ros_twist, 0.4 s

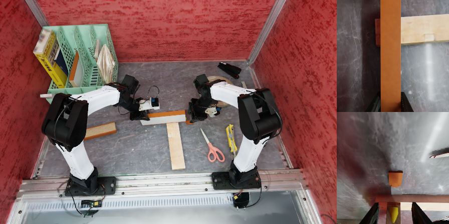R 301 -142 55, 0 34 -94, -100 -6 -2, 40. L 302 72 73, -1 -53 -85, -100 0 1, 22. Camera -164 -1 848, 53 -3 -85, -4 -100 1

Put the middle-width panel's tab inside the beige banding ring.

right_twist: {linear: {x: 0.002, y: 0.000, z: -0.044}, angular: {x: 0.00, y: 0.00, z: 0.00}}
right_gripper: {position: 0.040}
left_twist: {linear: {x: 0.000, y: 0.000, z: 0.000}, angular: {x: 0.00, y: 0.00, z: 0.00}}
left_gripper: {position: 0.000}
